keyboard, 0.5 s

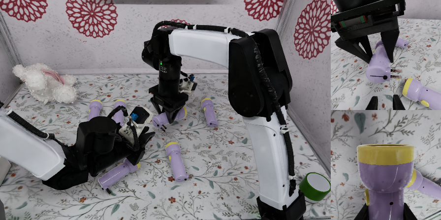R 11 458 511, -3 100 -5, 70 -2 -71, 36. L -42 457 439, 62 26 74, 70 23 -67, 21. Camera 574, 1 65 76, 100 -1 0

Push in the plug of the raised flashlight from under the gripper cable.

R> d1 x36 L> w1 x1
